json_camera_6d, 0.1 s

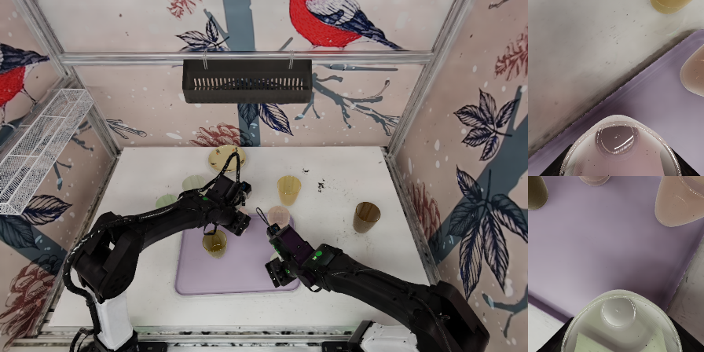R 53 254 830, -25 26 93, 85 -40 34, 72. L -87 141 943, 28 26 92, 81 45 -37, 72. Camera 881, 0 -64 -77
{"right": {"position": [0.053, 0.254, 0.830], "rotation": [-0.464, -0.878, 0.117, 0.849, -0.403, 0.342], "gripper": 0.072}, "left": {"position": [-0.087, 0.141, 0.943], "rotation": [0.513, -0.854, 0.084, 0.810, 0.450, -0.375], "gripper": 0.072}}

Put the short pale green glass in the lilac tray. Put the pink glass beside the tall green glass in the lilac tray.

{"right": {"position": [0.054, 0.260, 0.838], "rotation": [-0.463, -0.881, 0.097, 0.850, -0.410, 0.331], "gripper": 0.045}, "left": {"position": [-0.087, 0.145, 0.938], "rotation": [0.511, -0.856, 0.077, 0.811, 0.450, -0.374], "gripper": 0.045}}
